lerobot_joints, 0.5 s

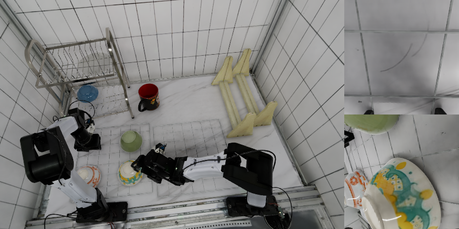R joints 71 107 54 12 -1 91, 154 146 57, 23 72 -66, -22 -62 -75, 90. L joints 17 103 60 -48 -1 12, 281 396 14, -2 2 -100, 8 -100 -2, 52. Camera -100 0 864, 55 0 -83, -4 -100 -3
{"right_j1.pos": 71.0, "right_j2.pos": 106.8, "right_j3.pos": 54.1, "right_j4.pos": 11.6, "right_j5.pos": -1.4, "right_j6.pos": 90.9, "right_grip.pos": 97, "left_j1.pos": 17.4, "left_j2.pos": 102.7, "left_j3.pos": 59.9, "left_j4.pos": -47.8, "left_j5.pos": -1.5, "left_j6.pos": 12.5, "left_grip.pos": 57}

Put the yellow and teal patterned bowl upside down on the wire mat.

{"right_j1.pos": 70.8, "right_j2.pos": 106.4, "right_j3.pos": 54.9, "right_j4.pos": 14.8, "right_j5.pos": -0.7, "right_j6.pos": 90.8, "right_grip.pos": 97, "left_j1.pos": 17.4, "left_j2.pos": 102.7, "left_j3.pos": 59.9, "left_j4.pos": -47.8, "left_j5.pos": -1.5, "left_j6.pos": 12.5, "left_grip.pos": 13}
